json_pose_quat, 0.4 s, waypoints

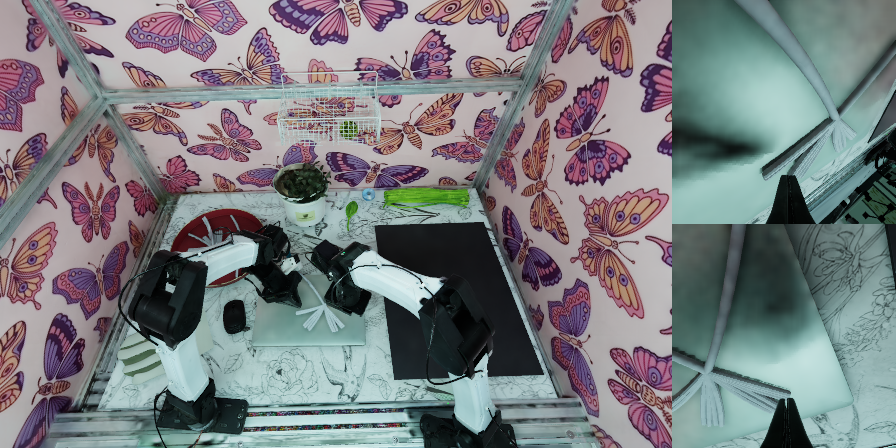R 257 -17 61, 0 1 -100, -37 -93 -1, 0. L 273 119 47, -21 -52 -83, 1 -85 53, 0. Camera -102 -29 881, 62 6 -78, 8 -100 -2
{"right": {"position": [0.257, -0.017, 0.061], "rotation": [0.005, -0.982, 0.187, 0.001], "gripper": 0.000}, "left": {"position": [0.273, 0.119, 0.047], "rotation": [0.273, 0.956, -0.026, -0.101], "gripper": 0.000}}

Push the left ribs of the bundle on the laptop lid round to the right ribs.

{"right": {"rotation": [0.005, -0.983, 0.186, 0.002], "gripper": 0.001}, "left": {"position": [0.260, 0.103, 0.061], "rotation": [0.313, 0.942, -0.052, -0.106]}}
